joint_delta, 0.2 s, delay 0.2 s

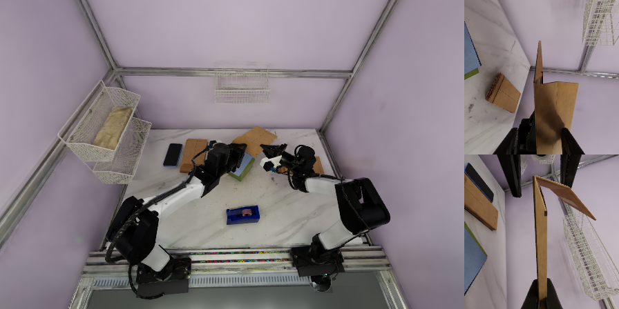R joints 10 91 39 53 -39 -73, 405 -123 240, 65 76 1, 21 -19 96, 5. L joints -41 91 63 11 1 -88, 373 -28 266, 71 -65 -28, 19 -20 96, 41. Camera -115 77 875, 61 -8 -79, -9 -100 3

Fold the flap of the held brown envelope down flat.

R500500500500500495495 L500540533509501501483
